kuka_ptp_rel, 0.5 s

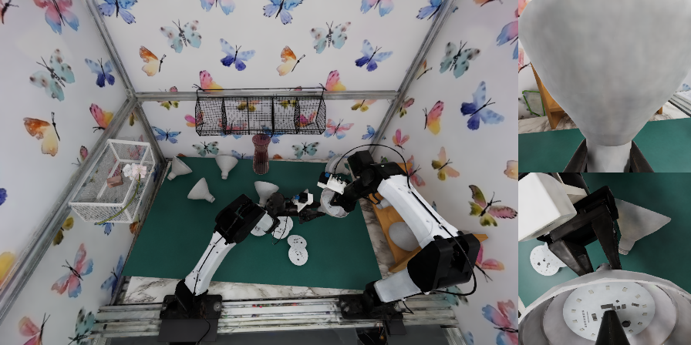R joints 11 87 82 -70 -17 -47, 300 -196 212, 19 35 -92, 87 -50 -1, 0. L joints -44 139 74 78 50 -3, 310 -170 151, -9 -99 14, -99 7 -13, 33. Camera -149 81 885, 66 0 -75, 0 -100 1

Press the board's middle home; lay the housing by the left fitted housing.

R: PTP_REL {A1 -0.21, A2 -0.97, A3 0.90, A4 0.05, A5 -0.13, A6 -0.13}
L: PTP_REL {A1 0.09, A2 0.14, A3 -0.16, A4 -0.18, A5 0.11, A6 0.19}
L: GRIP(0.0)
